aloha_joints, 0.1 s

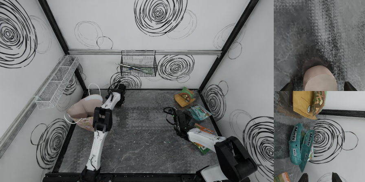R joints 21 88 39 14 56 -60, 379 -304 152, 73 -61 -32, 25 -19 95, 31. L joints -14 150 132 -57 -14 -86, 559 221 23, 31 16 -94, 93 -27 26, 68. Camera -75 64 892, 67 0 -74, 0 -100 1
[-0.239, 2.610, 2.309, -0.993, -0.237, -1.506, 0.73, 0.372, 1.533, 0.677, 0.236, 0.980, -1.039, 0.33]

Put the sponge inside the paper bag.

[-0.236, 2.613, 2.295, -0.962, -0.215, -1.488, 0.67, 0.372, 1.533, 0.677, 0.236, 0.980, -1.039, 0.33]
